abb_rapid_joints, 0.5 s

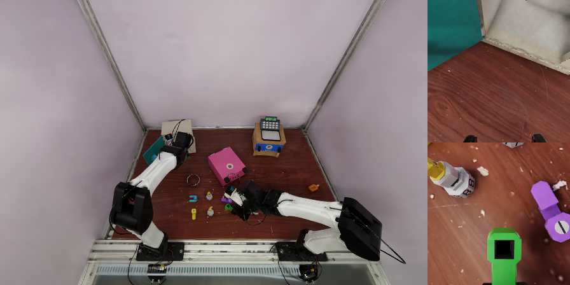R joints 56 78 40 -20 -13 6, 157 -24 56, 11 54 -83, 79 -56 -26, 15. L joints -16 92 73 -40 -25 -40, 401 262 151, 56 28 -78, 50 -87 5, 40. Camera -112 59 873, 64 1 -77, 0 -100 -2
T_ROB_R: MoveAbsJ [55.8,78.4,39.9,-19.9,-12.8,6.3], vmax, fine, tool0;
T_ROB_R: g_MoveTo 14.8;
T_ROB_L: MoveAbsJ [-16.3,92.3,73.0,-39.7,-25.4,-40.3], vmax, fine, tool0;
T_ROB_L: g_MoveTo 40.3;

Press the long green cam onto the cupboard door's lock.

T_ROB_R: MoveAbsJ [39.2,81.3,56.1,-38.6,-26.9,40.1], vmax, fine, tool0;
T_ROB_R: g_MoveTo 0.0;
T_ROB_L: MoveAbsJ [-24.0,82.1,59.4,-16.9,1.0,-8.1], vmax, fine, tool0;
T_ROB_L: g_MoveTo 57.9;
